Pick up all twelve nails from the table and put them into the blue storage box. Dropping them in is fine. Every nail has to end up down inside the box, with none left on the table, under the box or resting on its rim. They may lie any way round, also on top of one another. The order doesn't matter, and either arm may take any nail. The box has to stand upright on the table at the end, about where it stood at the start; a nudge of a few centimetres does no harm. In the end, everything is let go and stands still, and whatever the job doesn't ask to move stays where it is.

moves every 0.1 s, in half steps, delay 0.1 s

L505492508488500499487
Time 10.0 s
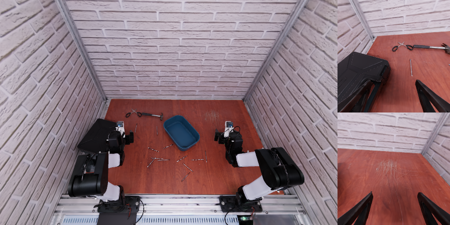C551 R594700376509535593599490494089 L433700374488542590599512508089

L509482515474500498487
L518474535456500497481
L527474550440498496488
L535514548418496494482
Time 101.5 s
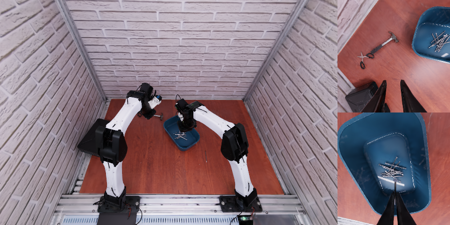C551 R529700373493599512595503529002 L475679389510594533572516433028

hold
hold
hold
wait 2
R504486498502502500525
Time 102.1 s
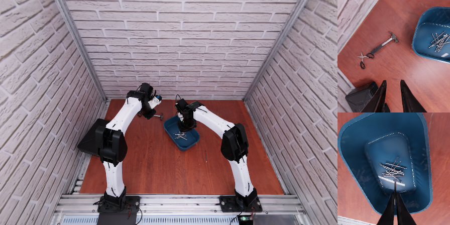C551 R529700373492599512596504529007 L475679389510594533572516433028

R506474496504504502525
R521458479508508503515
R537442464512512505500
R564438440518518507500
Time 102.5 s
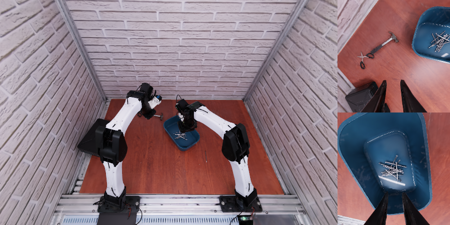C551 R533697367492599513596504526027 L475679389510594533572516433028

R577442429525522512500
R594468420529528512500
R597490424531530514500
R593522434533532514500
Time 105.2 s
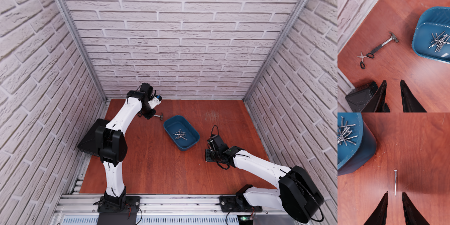C551 R565715337491593535599511496027 L475679389510594533572516433028

R489526519488504495500
R489516519492502495500
R491514515492502497500
R493514512492500495500
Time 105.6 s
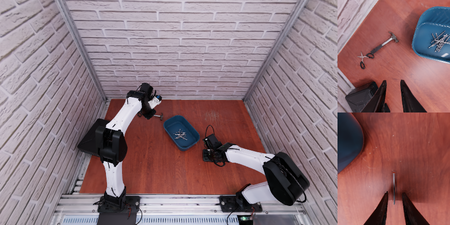C551 R564720338495596529600507494027 L475679389510594533572516433028

R495514508492500497500
R496514506494500498500
R498516502492500495500
R498518498492500495500
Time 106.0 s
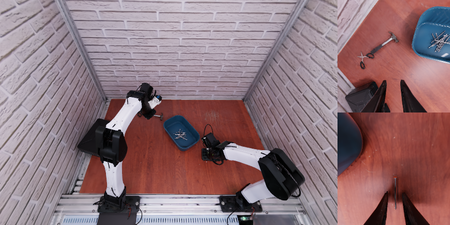C551 R563721340496596529600506493027 L475679389510594533572516433028

R500518496490500495478
R501518490490500497478
R501516488490500497490
R497514488490498499500
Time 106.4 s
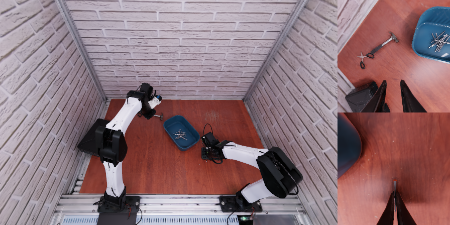C551 R564721341498596529600505493003 L475679389510594533572516433028

R501500486490498499500
R507486486490498499500
R519454485492498499500
R527422490494498500500
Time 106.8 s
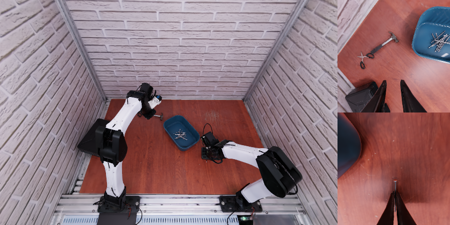C551 R565720340498597525600504492003 L475679389510594533572516433028

R530372498
R530340506498494502500
R496342526492490501500
R465360538484488499500
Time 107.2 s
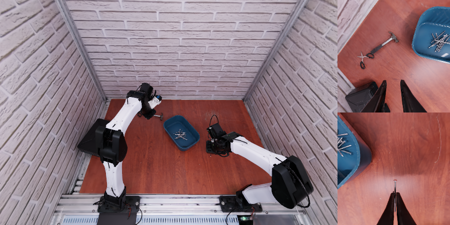C551 R568698346496595529599507490003 L475679389510594533572516433028

R416420552476486498500
R386472558472484498500
R366514559472486500500
R359524565478492500500
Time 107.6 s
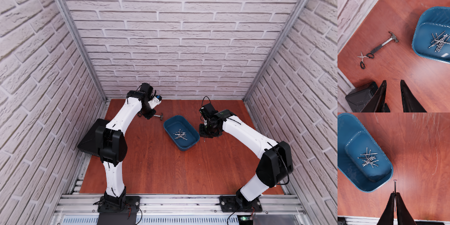C551 R551689361494598520600507496003 L475679389510594533572516433028

R373528564486496503500
R386530556490498503500
R428536527490498501500
R459538507490498501500
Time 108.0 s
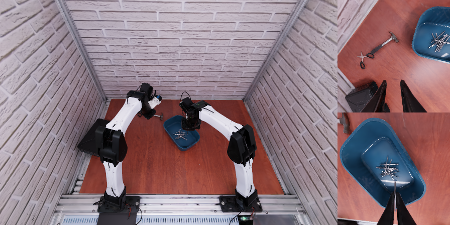C551 R531696374492598516600508498003 L475679389510594533572516433028

R485522491492498499500
R491504491
R492496493
R490496493
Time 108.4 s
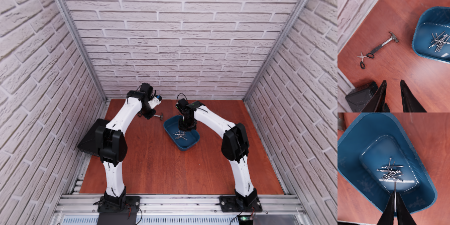C551 R530700373493599513600507498003 L475679389510594533572516433028

R492496493
R492496493
R492496493
R492496495
R496496496
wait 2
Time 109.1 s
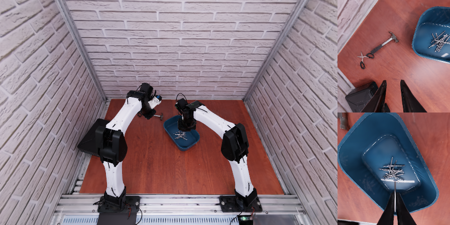C551 R529699373492599512600508499003 L475679389510594533572516433028

hold
hold
hold
R500490500502500502525
R500480500504500502525
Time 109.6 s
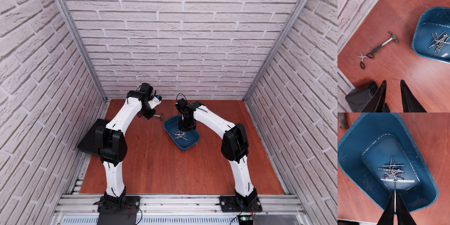C551 R529699373493599512600508499013 L475679389510594533572516433028

R504456494508500505521
R509432489511500509508
R515410479515500511519
R522392469519500513516
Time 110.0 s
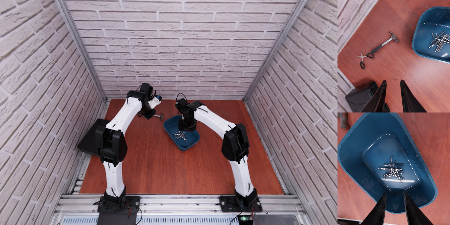C551 R530695371491599514600509499041 L475679389510594533572516433028

R522402469517500511518
R520424471513500509511
R513458481508500505506
R511480485
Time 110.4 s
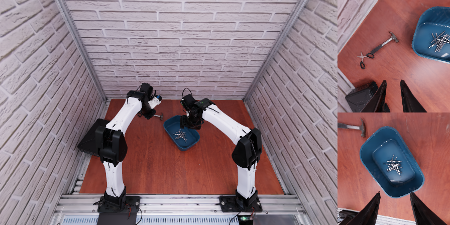C551 R533683368486597521599514500059 L475679389510594533572516433028

R507488490
R505486492
R505484492
R505484492
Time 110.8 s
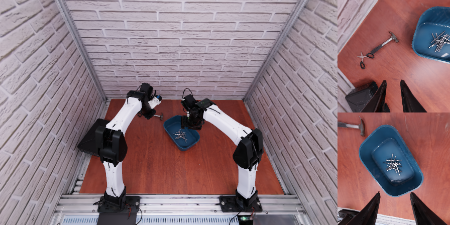C551 R533684368487597520599513500059 L475679389510594533572516433028

R504484494
R500482498
R498488502
R498498502
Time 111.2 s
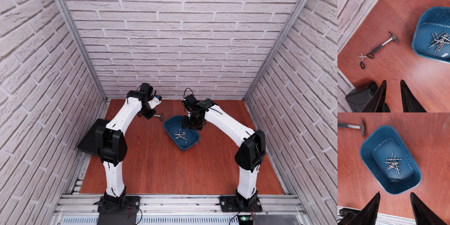C551 R533681367486597521599514500059 L475679389510594533572516433028

hold
hold
hold
hold
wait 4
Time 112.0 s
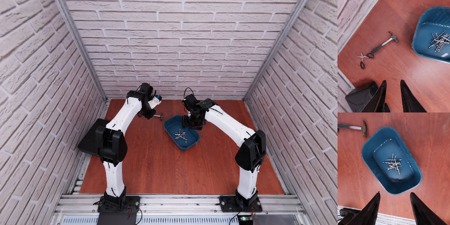C551 R533681367486596522599515500059 L475679389510594533572516433028

hold
hold
hold
hold
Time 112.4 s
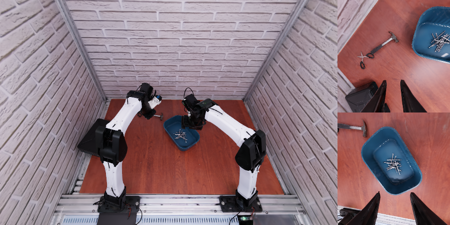C551 R533681367486596522599515500059 L475679389510594533572516433028

hold
hold
hold
hold
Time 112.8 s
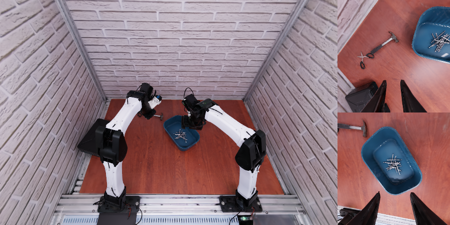C551 R533681367486596522599515500059 L475679389510594533572516433028

done
